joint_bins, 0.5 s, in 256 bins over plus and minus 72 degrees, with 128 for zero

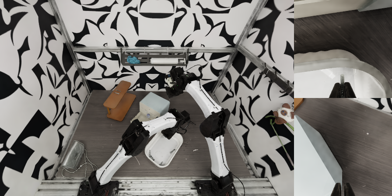R joints 23 130 141 -71 0 0, 499 -101 212, 44 17 -88, 37 -93 1, 3. L joints -57 139 125 -72 -10 -101, 291 -81 48, 17 7 -98, 71 -70 7, 4. Camera -120 75 820, 69 -2 -72, -1 -100 2

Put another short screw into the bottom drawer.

128 128 128 128 128 128 9 128 129 137 120 128 129 0
